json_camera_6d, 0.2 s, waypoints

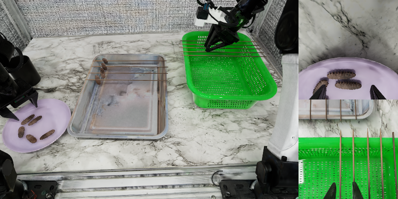R 205 -183 640, -51 52 68, 8 -76 64, 19. L -391 35 583, -3 62 79, 59 -62 51, 58. Camera 500, -2 -66 -75
{"right": {"position": [0.205, -0.183, 0.640], "rotation": [-0.858, -0.378, -0.348, 0.077, -0.764, 0.641], "gripper": 0.019}, "left": {"position": [-0.391, 0.035, 0.583], "rotation": [-0.806, -0.482, 0.345, 0.592, -0.622, 0.514], "gripper": 0.058}}

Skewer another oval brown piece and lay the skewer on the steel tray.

{"right": {"position": [0.211, -0.175, 0.639], "rotation": [-0.846, -0.404, -0.348, 0.077, -0.739, 0.669], "gripper": 0.019}, "left": {"position": [-0.397, 0.042, 0.588], "rotation": [-0.823, -0.469, 0.319, 0.564, -0.615, 0.551], "gripper": 0.057}}
